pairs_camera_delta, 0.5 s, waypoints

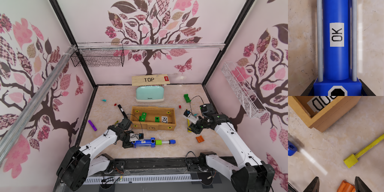R 323 208 796, -25 37 89, 68 -59 44, 51. L -75 328 823, 43 57 70, 3 77 -64, 54. Camera 888, -1 -64 -77

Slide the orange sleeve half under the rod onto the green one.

R: position x=+61 y=+33 z=-9 rotation rx=-4.4 ry=+11.6 rz=+10.1 grip=+1 | L: grip=-12
